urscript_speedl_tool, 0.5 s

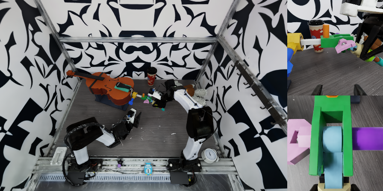R 90 758 515, -59 80 16, 32 4 95, 34. L -30 743 432, 49 -2 87, 87 1 -49, 35. Camera 897, 1 79 61, 100 -1 0

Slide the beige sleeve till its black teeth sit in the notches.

speedl(in_tool([-0.004, 0.003, -0.003, 0.00, -0.02, 0.01]), a=5) # right
rq_move(167) # right
speedl(in_tool([0.000, 0.000, 0.000, 0.00, 0.00, 0.00]), a=5) # left
rq_move(154) # left
